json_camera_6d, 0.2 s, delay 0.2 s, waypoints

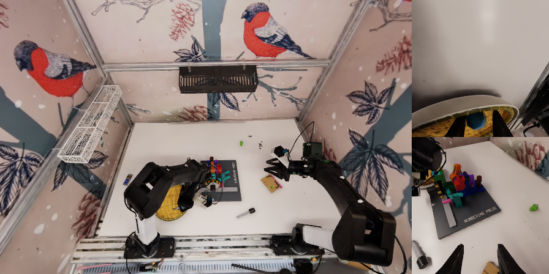R 278 131 798, -76 5 64, 44 -69 57, 35. L -106 326 834, -29 80 52, -6 53 -85, 29. Camera 883, -1 -64 -77
{"right": {"position": [0.278, 0.131, 0.798], "rotation": [-0.476, -0.720, -0.505, 0.436, -0.692, 0.575], "gripper": 0.035}, "left": {"position": [-0.106, 0.326, 0.834], "rotation": [0.956, 0.278, 0.099, -0.065, 0.526, -0.848], "gripper": 0.029}}

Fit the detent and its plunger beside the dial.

{"right": {"position": [0.278, 0.131, 0.797], "rotation": [-0.478, -0.717, -0.508, 0.428, -0.695, 0.578], "gripper": 0.035}, "left": {"position": [-0.104, 0.325, 0.837], "rotation": [0.961, 0.253, 0.108, -0.053, 0.556, -0.829], "gripper": 0.029}}
